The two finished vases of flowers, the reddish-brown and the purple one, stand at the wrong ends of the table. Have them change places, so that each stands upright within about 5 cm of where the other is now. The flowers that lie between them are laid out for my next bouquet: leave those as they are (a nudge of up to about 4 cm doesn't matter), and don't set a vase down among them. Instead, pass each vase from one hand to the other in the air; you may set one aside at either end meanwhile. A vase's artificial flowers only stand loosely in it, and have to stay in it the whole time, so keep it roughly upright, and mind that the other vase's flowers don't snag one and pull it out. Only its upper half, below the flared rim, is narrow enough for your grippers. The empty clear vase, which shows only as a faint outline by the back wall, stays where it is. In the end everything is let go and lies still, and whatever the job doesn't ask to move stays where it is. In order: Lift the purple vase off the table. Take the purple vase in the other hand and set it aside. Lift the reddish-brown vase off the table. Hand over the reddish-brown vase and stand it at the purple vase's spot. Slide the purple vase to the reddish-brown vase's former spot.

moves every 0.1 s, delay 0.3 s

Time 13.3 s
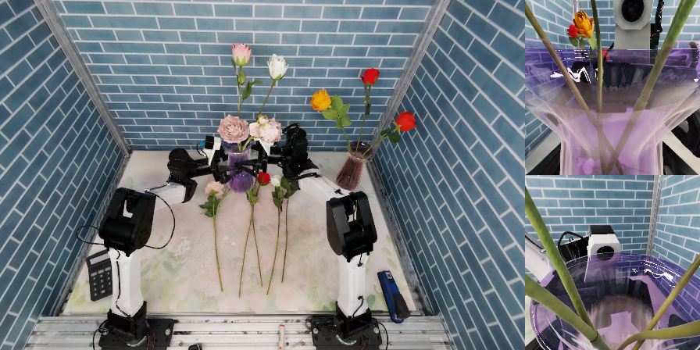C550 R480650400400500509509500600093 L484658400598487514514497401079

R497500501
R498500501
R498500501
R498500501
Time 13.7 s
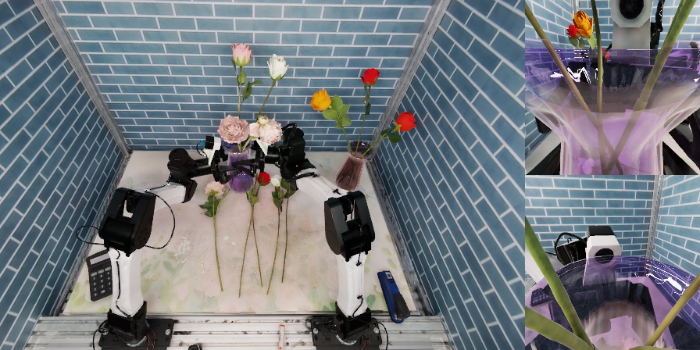C550 R479650400400500509509500600093 L484658400598487514514497401079

hold
hold
hold
R500501500499500500460
R500500500500500500460
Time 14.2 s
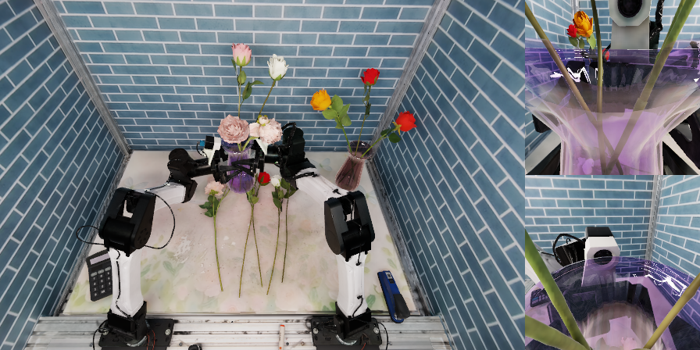C550 R479650400400500509509500600093 L484658400598487514514497401079

R500499500500500500460 L500500500
R500499500500499500460
R500497499500499500460 L500502500
R500495499500500500460 L500504500
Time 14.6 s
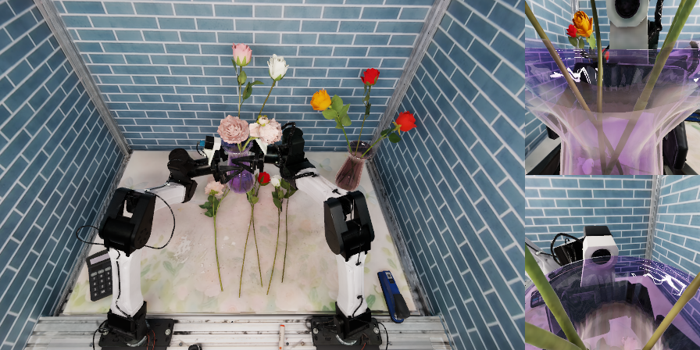C550 R478650400400500509509501600069 L484658400598487514514497401079

R501493499 L500506500501500500515
R501492499 L500507500501500500515
R504490497501502500490 L492506499501500502513
R508486496505505501490 L486510498497500504500
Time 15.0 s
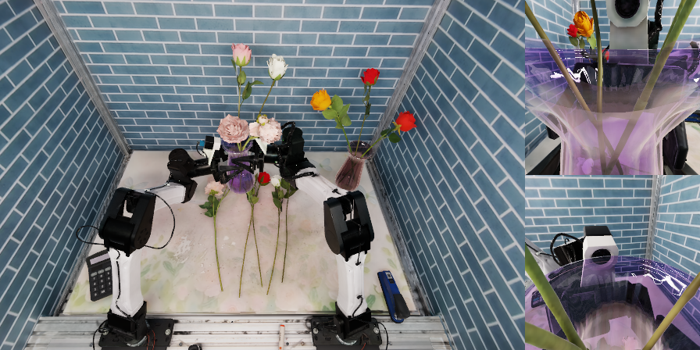C550 R478650400400501509509502600069 L484658400598487514514496401079

R516483491507510501490 L473510496495501507500
R524479486509515502490 L463510494493501509500
R533464479512520502490 L457514495491501511500
R539443476517524504490 L459526495488503513500
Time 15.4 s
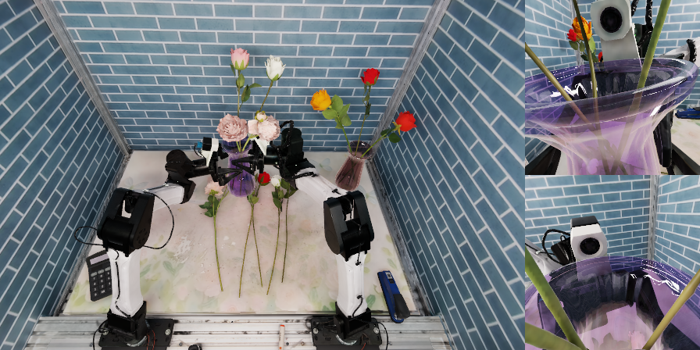C550 R479658400401506513514513598069 L479654399598487516517505402091

R532427482523518506490 L476541499483505511500
R523419490526511508490 L490552502479505508500
R514424497526505509490 L500554503478506506500
R523434491523511507490 L502544508479505505500
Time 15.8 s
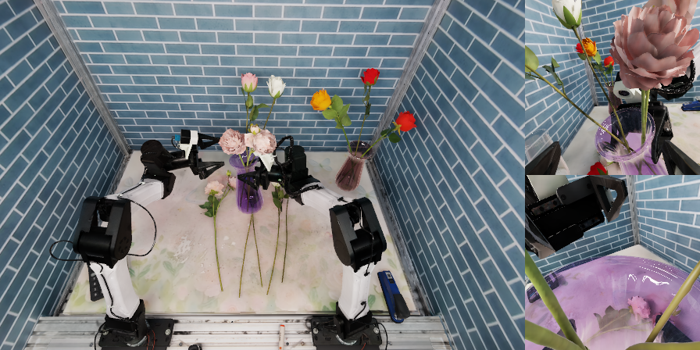C550 R487664394406515531533519592069 L466645397598492518519516403092

R534437484522518506490 L501535512480504504500
R532435483523515506490 L501532512481504504500
R523428488525510507490 L502536510481504503500
R513426496526505508490 L502544508480504503500
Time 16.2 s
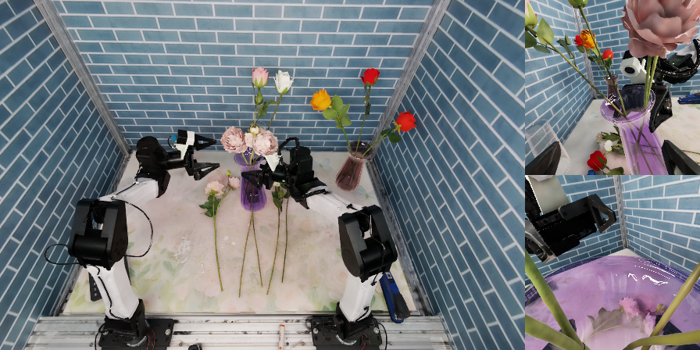C550 R492664392410517541544517588069 L465645398598495517518514403092

R522433491525510507490 L502546507480504503500
R534435485524517506490 L502545507480503503500
R532433484524515507490 L502545507480503503500
R523427490526510508490 L502542507482503502500
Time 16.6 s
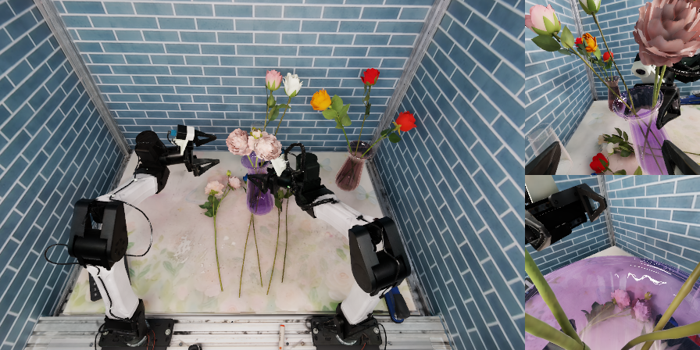C550 R496663391415518549552516584069 L465644398598495517517514402092

R513427497526505508490 L501537507484502502500
R522434493525511507490 L501526504487501501500
R535436487524517506490 L501513501492501501500
R532435487524515507490 L500505499496501500500
